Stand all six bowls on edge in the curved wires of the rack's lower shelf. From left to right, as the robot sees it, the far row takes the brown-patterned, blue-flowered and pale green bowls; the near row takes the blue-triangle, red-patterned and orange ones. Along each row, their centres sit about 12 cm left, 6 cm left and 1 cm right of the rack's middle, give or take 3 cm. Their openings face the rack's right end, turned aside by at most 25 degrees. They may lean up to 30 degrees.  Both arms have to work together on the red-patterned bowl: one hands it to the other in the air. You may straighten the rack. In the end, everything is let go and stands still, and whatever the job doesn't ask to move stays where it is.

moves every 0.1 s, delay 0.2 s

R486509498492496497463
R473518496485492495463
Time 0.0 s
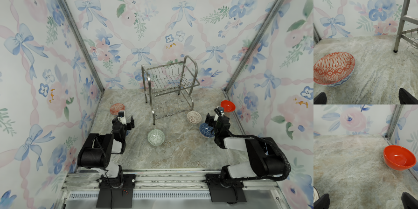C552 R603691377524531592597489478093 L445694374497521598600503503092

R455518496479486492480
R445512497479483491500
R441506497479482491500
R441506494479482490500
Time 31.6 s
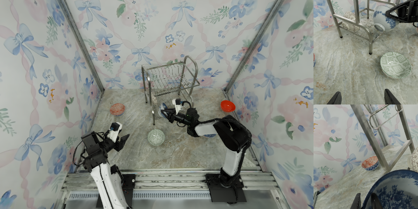C552 R508673375410495543536548580014 L455671332551540576583500445055

R511501549479500526490
R506501548479499521490
R503500549479498517490
R501496547481498513490
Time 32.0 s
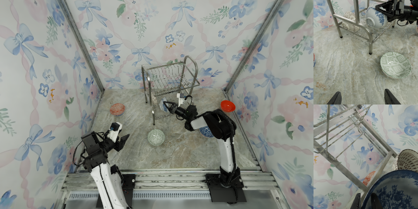C552 R512676394415482550524571566014 L455671332551540576583500445055

R499498546481498510490
R496504544480497507490
R494510543478497505490
R492513540479497503490
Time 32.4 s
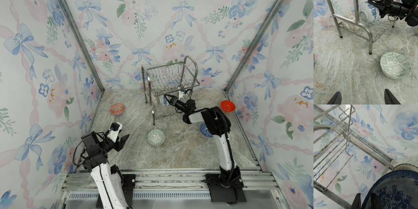C552 R513673408417476551511582557014 L455671332551540576583500445055

R491514537479497502490
R489515533481497501490
R488517530481497501490
R487520525482498500490
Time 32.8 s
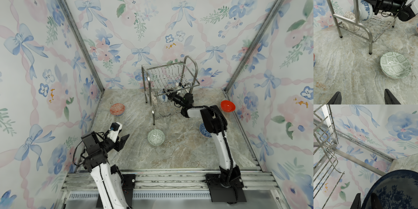C552 R511672419417479551505589545014 L455671332551540576583500445055

R487523522482498500490
R488523516483499499490
R489520511484499498490
R491517507487499498490
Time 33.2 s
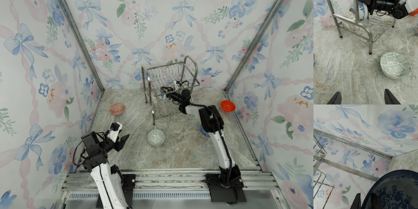C552 R508675426416484552503594534014 L455671332551540576583500445055

R493513505490500499490
R494512504494500500490
R495514503496500500490
R495516503497500499490
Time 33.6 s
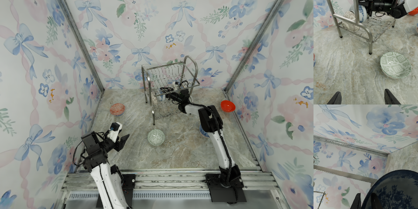C552 R507679428415490552504597524014 L455671332551540576583500445055

R495516502
R497511502499500498490
R499510502499500497490
R503511504499500495490
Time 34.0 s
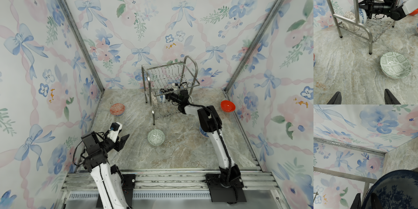C552 R507683428415492553504597522014 L455671332551540576583500445055

R506512504499500494490
R505506504499500495490
R504500504498500496490
R501498503498500497490
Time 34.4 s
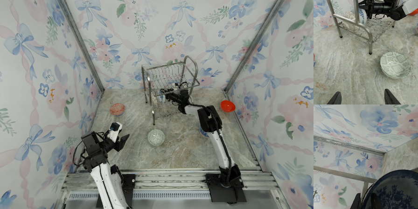C552 R508683428415492552506597524014 L455671332551540576583500445055

R500498503498500497490
R500498503498500497490
R500498503498500498490
R500498503497501498490
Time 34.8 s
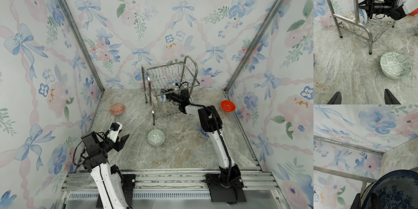C552 R508684429415493552507597524014 L455671332551540576583500445055

R500498503497501498490
R500498503498501498490
R500498502
R500498501
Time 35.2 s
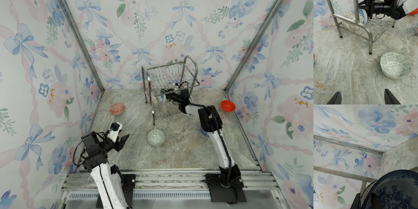C552 R508684429414494551507597524014 L455671332551540576583500445055

R501498501
R501498501
R501498501
R501498501
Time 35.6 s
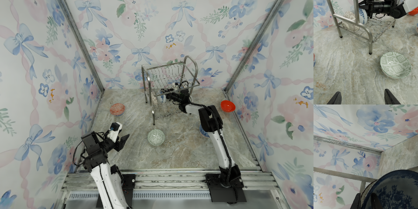C552 R508684429414496551509597522014 L455671332551540576583500445055

R501498501
R501498501
R501498501
R501498501
R501498501
R500498500
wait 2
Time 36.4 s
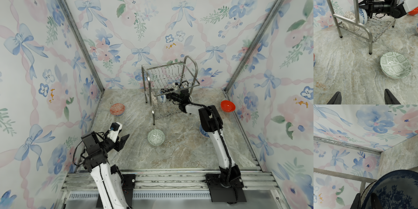C552 R508684429414497552509597522014 L455671332551540576583500445055

hold
hold
hold
R499499499500499500540
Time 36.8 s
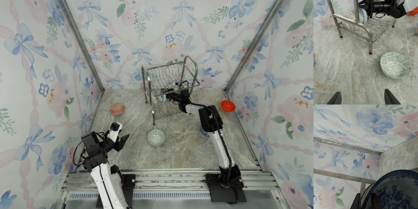C552 R508684430415496553509597522014 L455671332551540576583500445055

R500498500500500500540
R500497500500500500533
R500497500501500499500
R505503498502504497500
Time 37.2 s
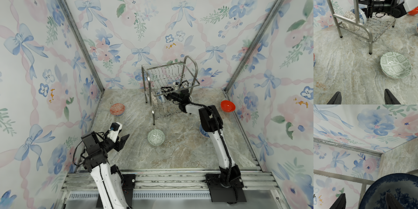C552 R509683430416496554509597523053 L455671332551540576583500445055

R509508497503507494500
R513512494503510491500
R514513492503512488500
R513513491503513486500
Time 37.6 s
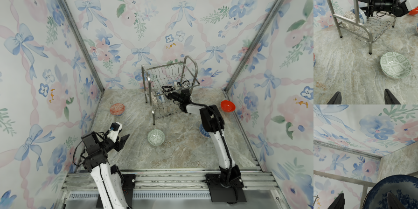C552 R511681430419496558513596524055 L455671332551540576583500445055

R512512490502513485500
R509512481499513482500
R508516472496513479500
R505517464493512479500
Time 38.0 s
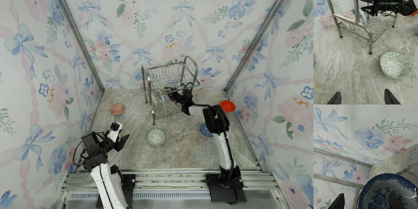C552 R517681427428502570527593525055 L455671332551540576583500445055

R504515461492510481500
R501520455490509480500
R499526450489508479500
R491531440490506472500
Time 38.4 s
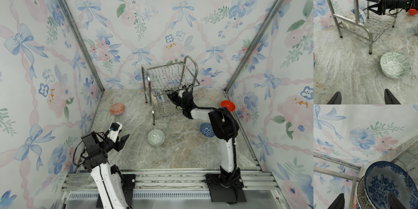C552 R519678416439514578545588519055 L455671332551540576583500445055

R485534433491504467500
R480536430493501461500
R479538432495499457500
R482541436496498455500
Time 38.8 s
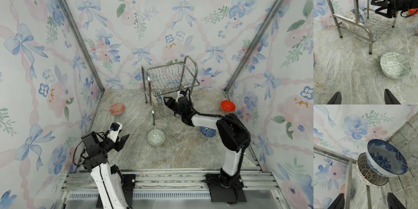C552 R515678397448529581563576513055 L455671332551540576583500445055

R486546438497498453500
R487546439498498453500
R487542440500498453500
R486534441502497455500
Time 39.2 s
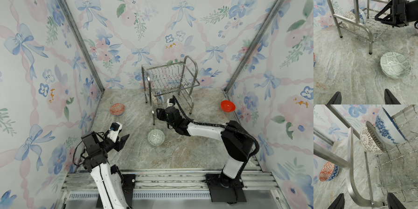C552 R505682375458544579585549518055 L455671332551540576583500445055

R485533442503497456500
R488541445503497456500
R491548446503497456500
R496547452503497460500
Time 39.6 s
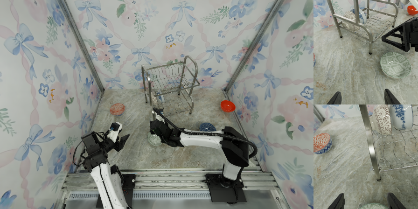C552 R495684355469551580595517526055 L455671332551540576583500445055

R498541458504497464500
R498534467503497472500
R497530472502497477500
R501527483501499482500
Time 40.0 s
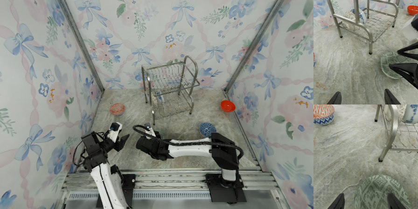C552 R488691339479554581594488532055 L455671332551540576583500445055

R505526491500500486500
R508525497500501488500
R508524498499501489500
R507524498499501490500
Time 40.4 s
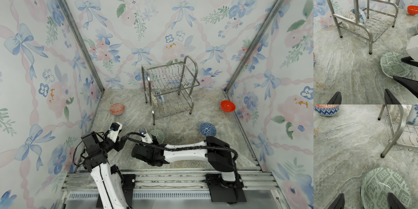C552 R486692334482554582592479534055 L455671332551540576583500445055

R507525497499501490500
R505522497499501491500
R504514497499500494500
R501504498
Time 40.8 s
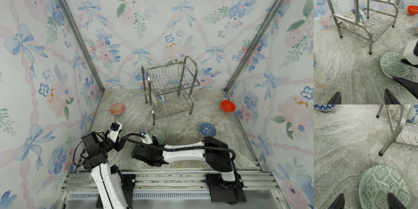C552 R487695334485555582591474533055 L455671332551540576583500445055

R499498499
R498497499
R498497500
R499497500
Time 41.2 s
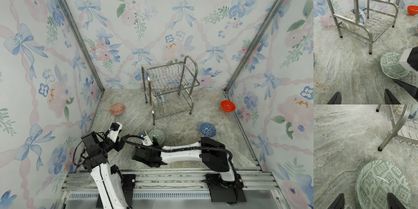C552 R488698334488556582589470533055 L455671332551540576583500445055

R499498500
R499498500
R500498500
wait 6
R494508507500500502500
R488517515500499503500
R488527522
R491539526
R498545525498500496500
